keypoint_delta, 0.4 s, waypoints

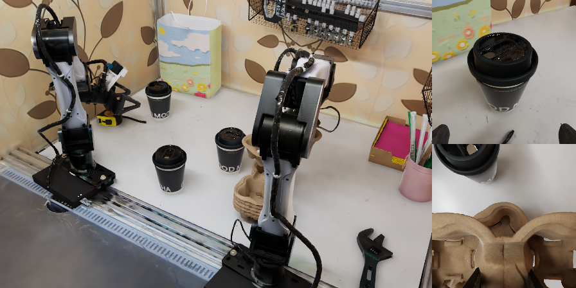R 172 588 876, -24 91 34, 86 3 52, 34. L -275 664 1226, 83 35 44, 47 -1 -88, 92. Camera 763, 0 57 82, 100 0 0

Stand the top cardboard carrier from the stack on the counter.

R520493525537503534542501493 L500501499501499501501499500
